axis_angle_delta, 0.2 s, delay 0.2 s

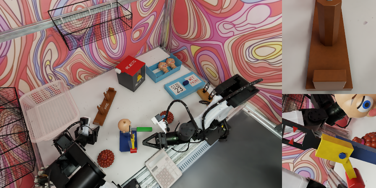R 105 90 153, 48 87 -7, 29 -24 -93, 55. L 368 257 51, 57 -68 -46, -76 -65 1, 58. Camera -49 218 805, 48 -33 -81, -59 -81 -1

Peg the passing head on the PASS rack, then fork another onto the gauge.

right position: 3.1 -3.9 -0.9; rotation: -0.53 -0.84 0.11 38.9; gripper: 5.6
left position: 0.0 0.0 0.0; rotation: -0.43 0.63 -0.65 0.1; gripper: 5.9
